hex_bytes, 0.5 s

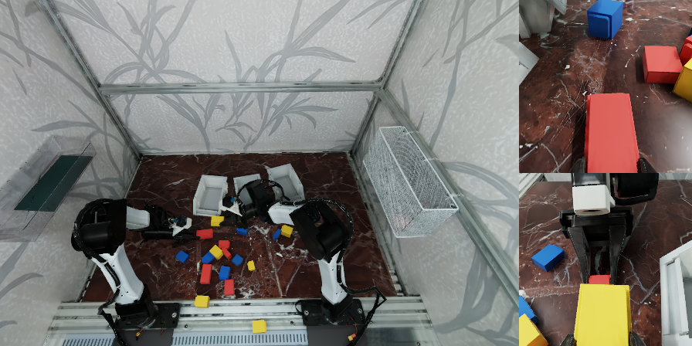R -147 785 406, -92 36 -12, -11 5 99, 31. L -262 867 387, 91 40 11, 12 0 -99, 31. Camera 886, -1 78 63, 100 1 0

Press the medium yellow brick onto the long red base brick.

7B27E09038307D6851FF4800800800800800800FFF
